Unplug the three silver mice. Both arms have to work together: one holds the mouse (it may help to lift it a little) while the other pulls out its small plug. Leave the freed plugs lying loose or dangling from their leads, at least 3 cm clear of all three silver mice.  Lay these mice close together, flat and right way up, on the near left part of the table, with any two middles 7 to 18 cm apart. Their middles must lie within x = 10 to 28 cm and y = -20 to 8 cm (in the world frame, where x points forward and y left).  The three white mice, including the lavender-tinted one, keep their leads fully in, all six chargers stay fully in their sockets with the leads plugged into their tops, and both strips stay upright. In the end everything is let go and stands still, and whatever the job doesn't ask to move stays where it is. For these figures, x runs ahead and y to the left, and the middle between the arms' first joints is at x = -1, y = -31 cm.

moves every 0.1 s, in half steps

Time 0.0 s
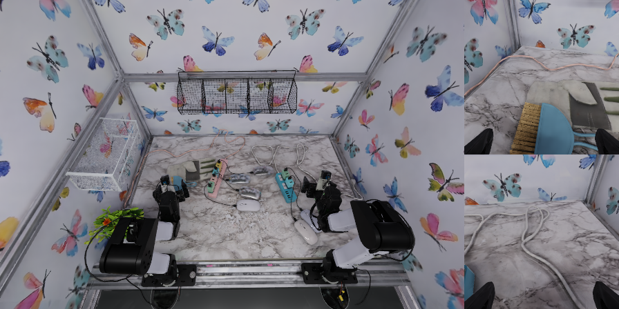C552 R595698371512527596599499488094 L428696363474527593596499528094

R493478504495486494500 L518478508498514507492
R484456506488474490500 L539454516498526515492
R478432512485462484494 L555430525497538524488
R470428514481454482494 L566418531496544528492
R461456508470448479493 L571430527490548531488
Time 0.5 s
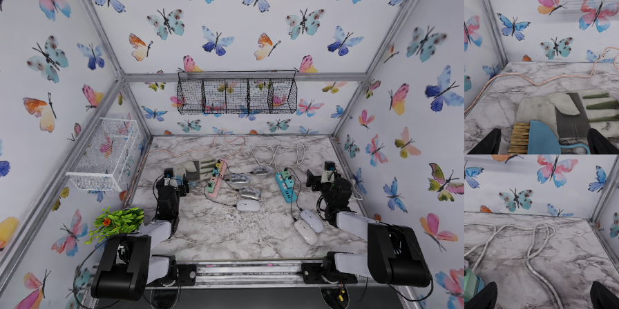C552 R594683374500526596600491502088 L434683367486523596599507513078

R456478499461446478500 L573444523484550533492
R452484498460446480495 L573450520483550535488
R449480498463446480500 L574450519484550533492
R445480499466446480494 L578452518487552533488
R442484499468446480500 L577454516489552532492
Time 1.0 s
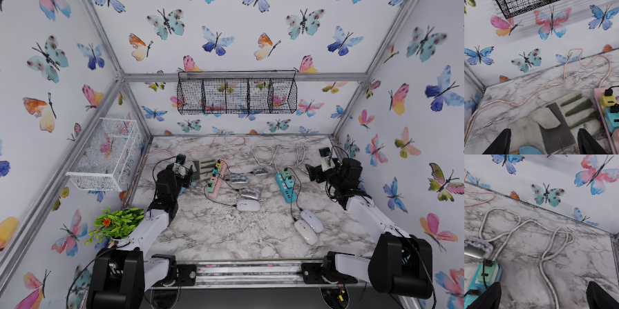C552 R587673378478543588592480533081 L446671372509528596595525483059

R438498500466446480495 L580460516490552534488
R435508500466446480500 L583470519490552534491
R429510500468444480495 L583486519490552534488
R428510501470446482500 L580496519490552534492
R423514502470446482494 L577502516491550532488
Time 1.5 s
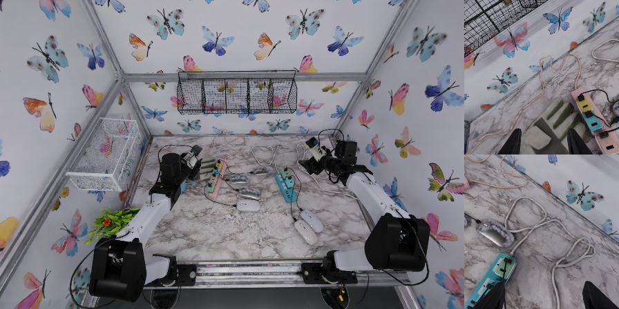C552 R577671383461560570575476562074 L460665378531537588580540455040

R422514503471446483500 L578502518493552531492
R422520503473446482500 L580508516493552531492
R423522502473448482500 L580512519496552531500
R426526499470448482500 L581522518496552531500
R429528497470448482500 L583528517496552531500
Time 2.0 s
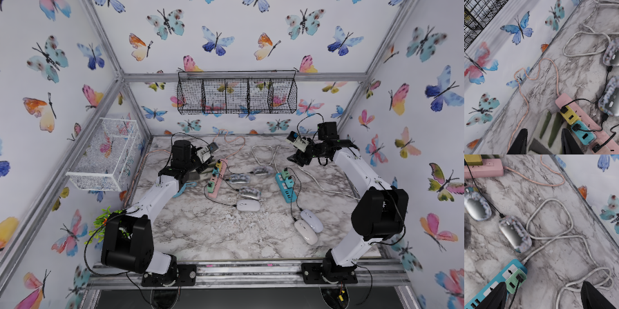C552 R562673390452574548549477584071 L474668384548548574555550432031

R437534493470448482500 L583532517494552529500
R440542487468448483500 L581532515494552529500
R441556486470454484500 L572530513496548525500
R438568486471458486500 L563528507496544522500
R440576484472462485500 L557528503495540521500
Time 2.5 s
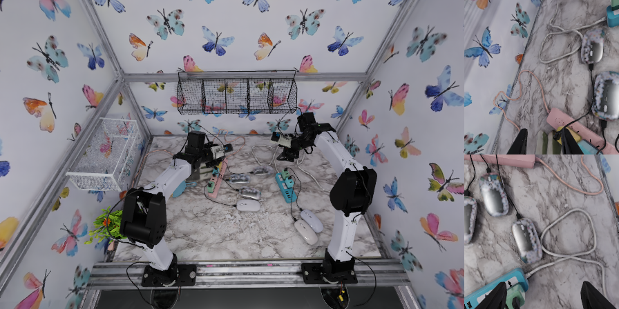C552 R550681395450583524521484597071 L487674390557558557526554420031

R448580488477464486500 L555524504496538520500
R458584490478468485500 L555524504496536520500
R468582489479472486500 L551526502495534518500
R479566489482478489500 L540522496494528514500
R482556486483480491500 L533520494492526512500
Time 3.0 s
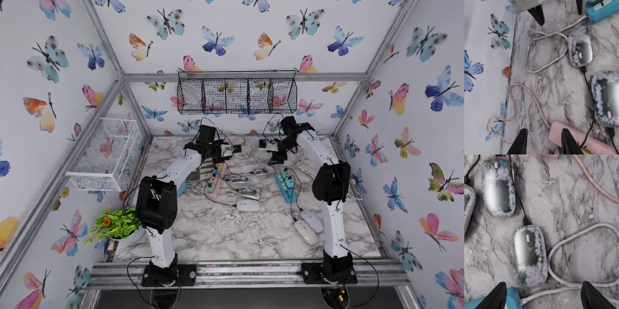C552 R541695398453588510503491600071 L496678393560566546505555416031

R485546484485482492500 L529518493494522511500
R485542484485484492500 L530516494494520508500
R487542480485486492500 L529516493494518508500
R488540478485488492500 L524514491494518505500
R493534477485488495500 L522512494494516505500
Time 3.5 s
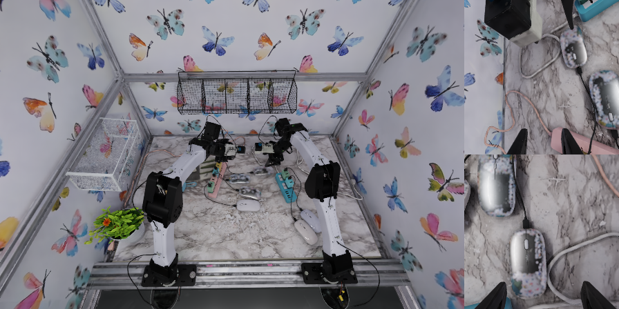C552 R538701399456589505495492600071 L500679394560569540494554416031

R492530480486490494500 L520512492494514503500
R494530478485490495500 L520510492494512503500
R493532477485490495500 L520512490494512503500
R493532474485492495500 L520510492494512503500
R496528471485494495500 L517508492496510501500
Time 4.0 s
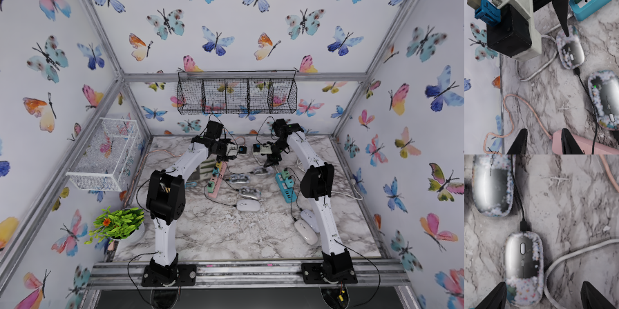C552 R537704400457590502491493599071 L501681395559571538490553416031

R500520473485496495500 L513506491496508501500
R501518475486496497500 L512506489494508500500
R500518476486496497500 L510504491496506498500
R503520473486496497500 L512504492496506498500
R501518475486496497500 L509504492496506498500
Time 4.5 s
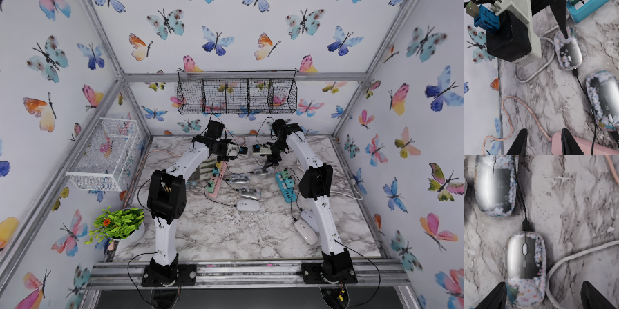C552 R537704400457590500490495599071 L502681394560572535488552415031

R501516477487498498500 L507504493
R499512484490498498500 L503502497
R499504490
R499498496
R499496499
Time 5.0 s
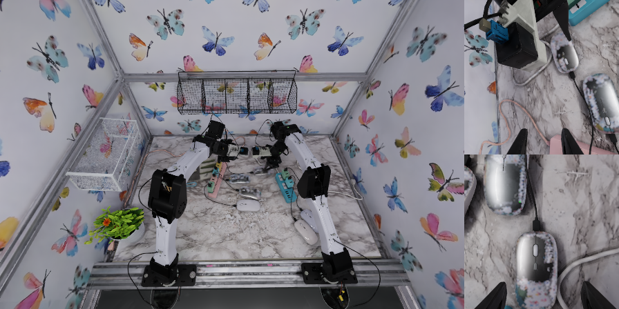C552 R537707397459591495489500599071 L503681393561572533486551415031

R499494501
R499494501
R499494501
R497496503
R498496504
R498496504
R497496503
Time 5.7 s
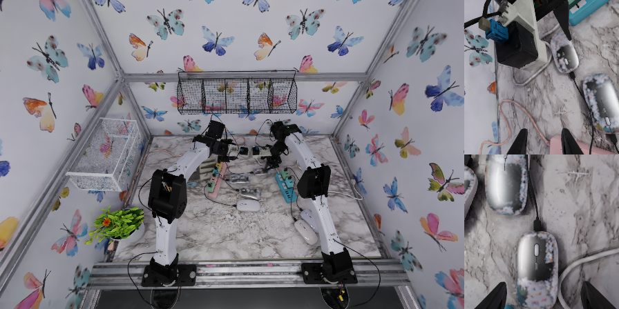C552 R537707397459591495489501599071 L503681393561572533486551415031

R499496501
hold
hold
R499496501
R499494501
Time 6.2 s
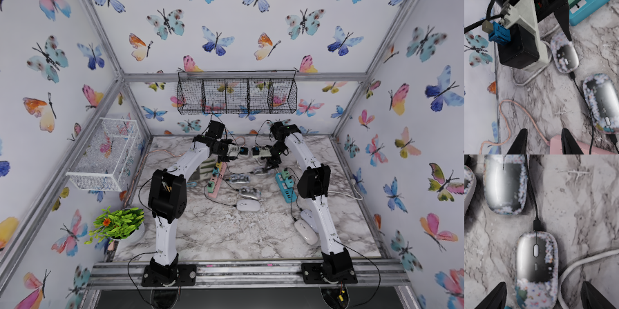C552 R537707397459591495489501599071 L503681393561572533486551415031

R499492501
R499492501
R500492500
R496502496
R492514491500502500500
R488518492
R483514502507504502500
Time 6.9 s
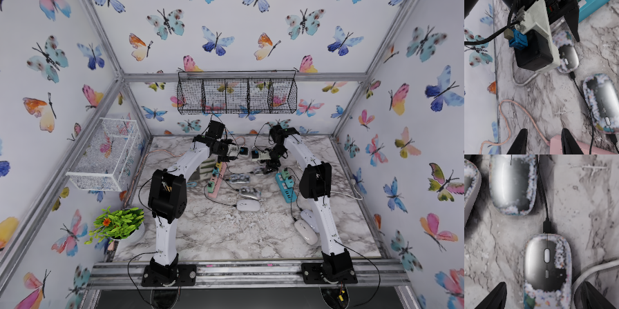C552 R536711394460591491489504599071 L503681393561572533486551415031

R484512506507504502500
R490508507507506502500
R494508511507504502500
R498510510506504500500
R498504513506504500500
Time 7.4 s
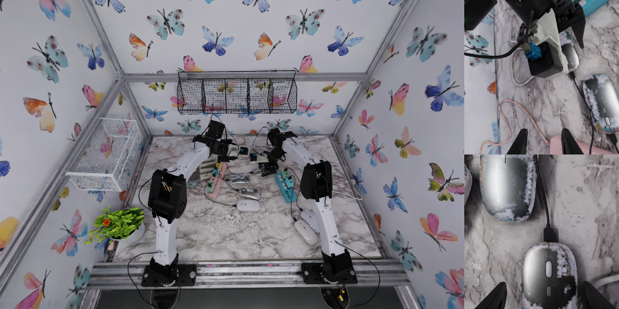C552 R535715393459591493490503599071 L503681393561572533486551415031

R500506508
R500506506
R501510504
R500510506
R500508506
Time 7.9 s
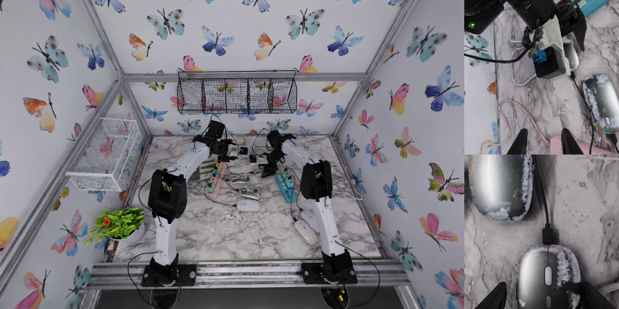C552 R534718393459591494490502599071 L503681393561572533486551415031

R500504506
R501502504
R500496506
R500494506
R501494504
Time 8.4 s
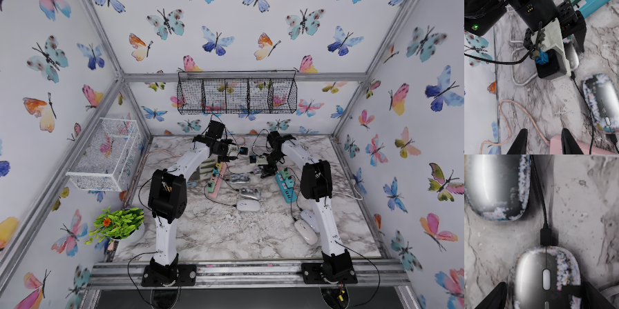C552 R534720394459591494490502599071 L503681393561572533486551415031

R503494503
R501494501
R501494501
R501494501
hold
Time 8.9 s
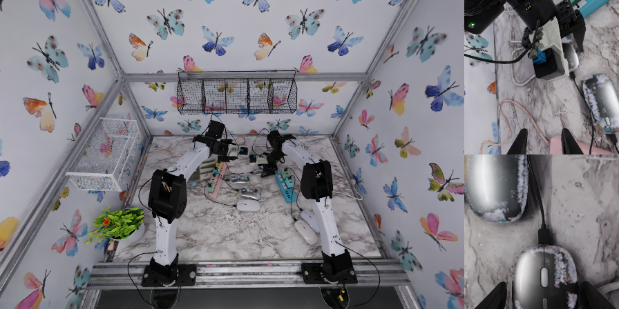C552 R534718394458591495491501600071 L503681393561572533486551415031

hold
R501504499
R503504500
R503504500
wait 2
R500502500500500500472
R500502500500500500472
R500502500500500500485
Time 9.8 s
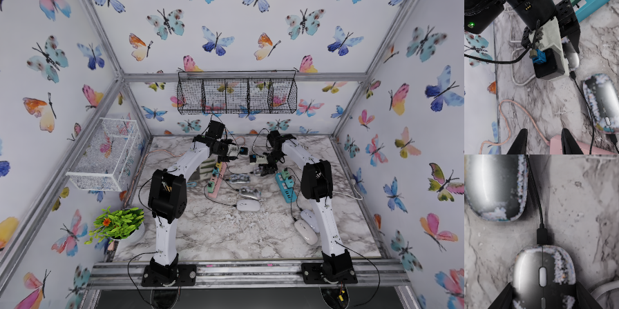C552 R534718394459591495491501600055 L503681394561572533486551415031

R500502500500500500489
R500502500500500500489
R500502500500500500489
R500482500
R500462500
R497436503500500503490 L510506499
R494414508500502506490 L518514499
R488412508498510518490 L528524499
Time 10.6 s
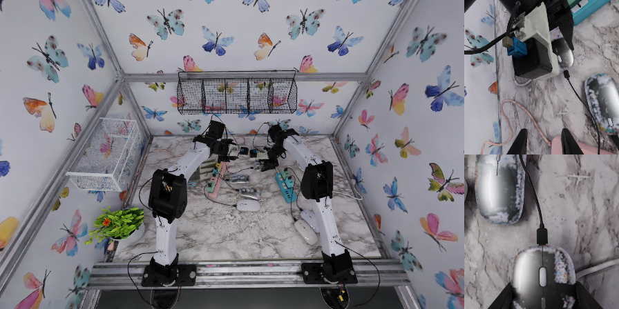C552 R534708397457590500492496600052 L504682394561572534486552416031

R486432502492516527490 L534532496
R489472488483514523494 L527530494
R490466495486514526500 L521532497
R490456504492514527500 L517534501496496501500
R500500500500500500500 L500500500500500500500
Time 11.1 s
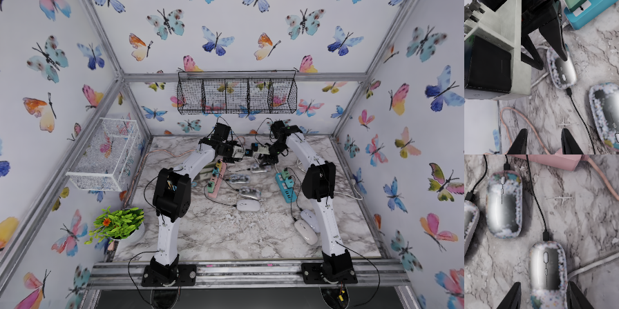C552 R532702397448586500499500600044 L509685395561571535485553417031

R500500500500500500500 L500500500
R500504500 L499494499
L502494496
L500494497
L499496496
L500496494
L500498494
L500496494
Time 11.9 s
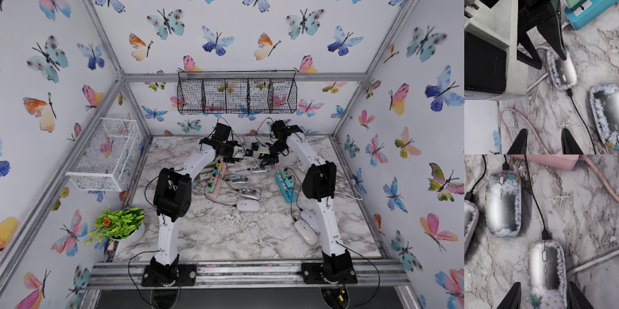C552 R532702397449586500500500600044 L509685395561571535485553417031

R499514501503498497521 L489488485497500500500
R499524501507496493521 L479480474
R497538503512496489517 L472472466494498500500
R494536505519494488506 L466462460
R492520515526494490500 L473458470
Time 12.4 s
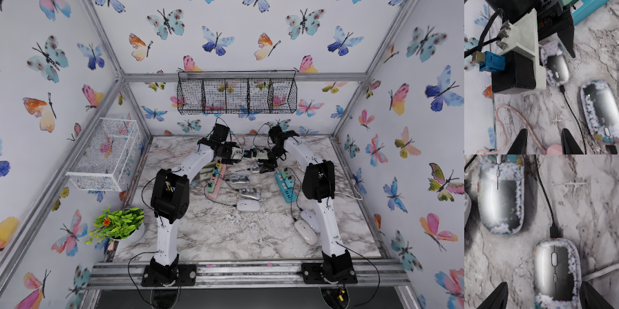C552 R532711395453588498498501600069 L506684392560573533485551415031

R493508522529494490500 L483466478
R496500525527496491500 L491480484
R497500524523496493500 L494490484
R499504520517498495500 L494490484
R499506517514498498500 L495488488
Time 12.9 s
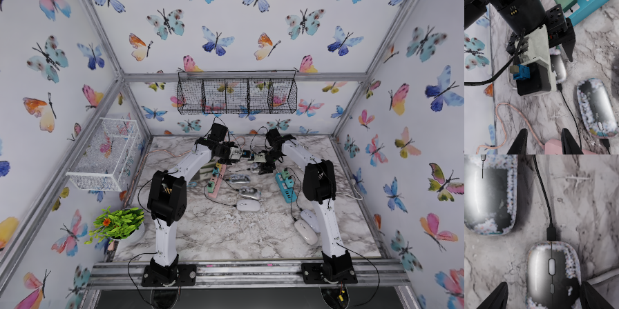C552 R531715396458590505495492600069 L505682390560573533485550415031

R499502514510500499500 L496486493
R499502511508500500500 L499488499
R499502511507500499500
R500508508506500500500
R500512508 L499504501
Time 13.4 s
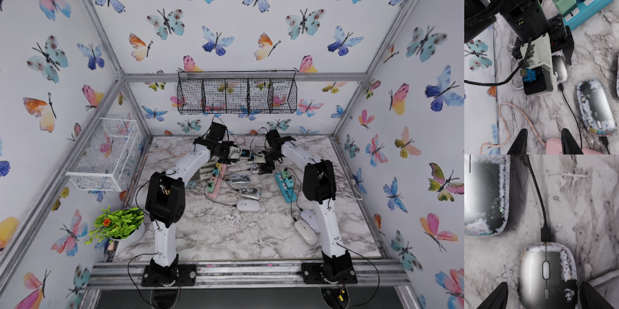C552 R531716398458590508495489599069 L505680389561572533486552415031

R500518506 L499504501
R500516506 L499504501
R501514504 L500504500
R501510504 L500504500
R501510501 L501504501
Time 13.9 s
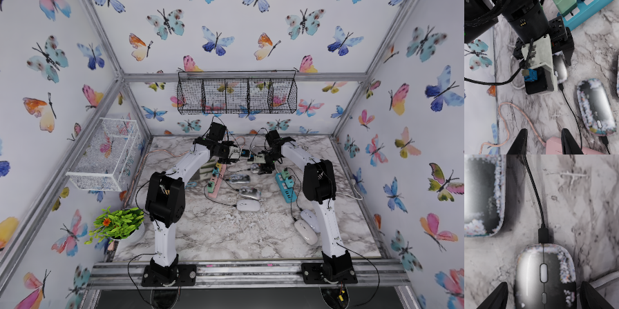C552 R531717398457590509495488599069 L505680390561572533486551415031

R501510501
R503510500
R503510500
R503508500
R501504501
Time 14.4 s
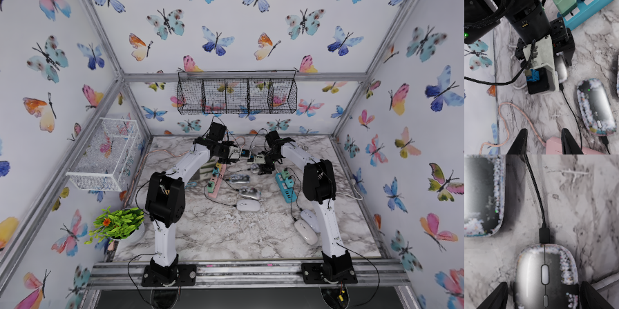C552 R531718398457590509495488599069 L505680390561572533486551415031

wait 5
R500506500
R501508501
R501508501
R501508501
R500508500
R500508500
R499508499
R499508499
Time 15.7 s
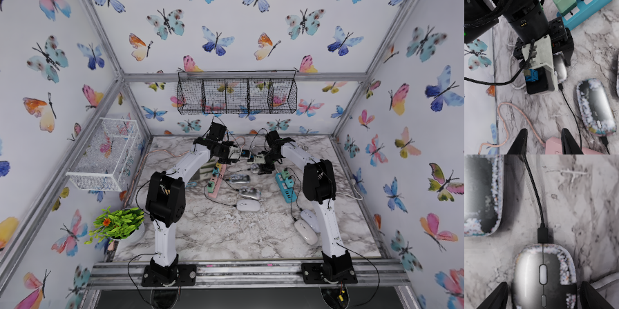C552 R531718398457590510495487599069 L505680390561572533486551415031

R500510500
R500508500
R500508500
R500506500
hold
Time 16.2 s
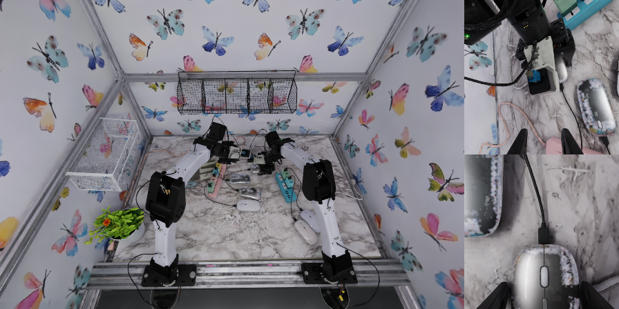C552 R531719398458590509495487599069 L505680390561572533486551415031

hold
R500500500500498500474
R500500500500498500474
R499498501500500500485
R499498499500500500490
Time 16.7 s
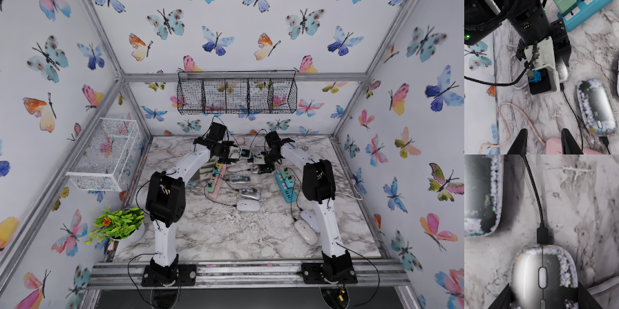C552 R531719398458590509494487599055 L505680390561572533486551415031

R500498500500500500489
R500498500500500500489
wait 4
R499478501
R500456503
R500432500498502504490
R500414497495504507490
R499414490485506519490 L506510503
